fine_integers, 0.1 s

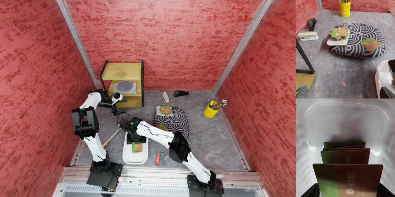R 169 135 76, -1 1 -100, 22 -98 -2, 66. L 362 249 205, 22 -91 -36, -97 -23 -1, 87. Camera -118 13 883, 64 10 -76, 14 -99 -1
16888,13500,7647,-31075,-3384,122,6648,36224,24880,20506,16725,-13322,11555,8672

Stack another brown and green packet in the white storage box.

16917,13367,5951,-31151,-3252,467,5640,36231,24877,20534,16712,-13323,11578,8722
